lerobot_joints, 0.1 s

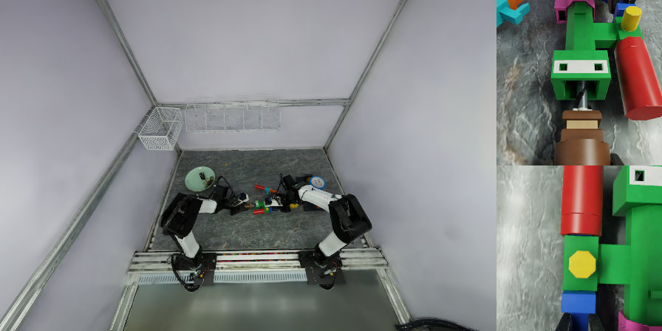R joints 24 94 53 -39 -29 -72, 246 -106 42, -5 51 -86, 99 13 2, 12. L joints -22 101 36 13 47 43, 268 58 28, 9 -84 -53, -99 -12 3, 31. Camera -108 38 889, 62 0 -78, -2 -100 -1
{"right_j1.pos": 23.5, "right_j2.pos": 94.4, "right_j3.pos": 53.0, "right_j4.pos": -38.8, "right_j5.pos": -29.1, "right_j6.pos": -71.8, "right_grip.pos": 12, "left_j1.pos": -22.3, "left_j2.pos": 100.8, "left_j3.pos": 36.2, "left_j4.pos": 12.6, "left_j5.pos": 47.0, "left_j6.pos": 43.0, "left_grip.pos": 32}

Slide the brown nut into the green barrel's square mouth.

{"right_j1.pos": 23.7, "right_j2.pos": 94.7, "right_j3.pos": 53.2, "right_j4.pos": -38.6, "right_j5.pos": -29.4, "right_j6.pos": -72.0, "right_grip.pos": 0, "left_j1.pos": -24.0, "left_j2.pos": 101.8, "left_j3.pos": 38.1, "left_j4.pos": 14.2, "left_j5.pos": 45.9, "left_j6.pos": 40.9, "left_grip.pos": 0}
